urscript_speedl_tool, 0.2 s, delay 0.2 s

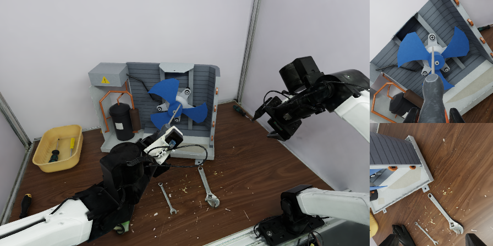R 242 382 499, -28 81 51, 67 55 -50, 61. L -72 376 431, 25 6 97, 70 67 -22, 31. Camera 657, 0 59 80, 100 0 0

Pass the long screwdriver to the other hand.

speedl(in_tool([0.000, 0.000, 0.000, 0.00, -0.01, -0.01]), a=5) # right
rq_move(86) # right
speedl(in_tool([-0.004, -0.025, 0.009, 0.17, -0.10, 0.40]), a=5) # left
rq_move(255) # left
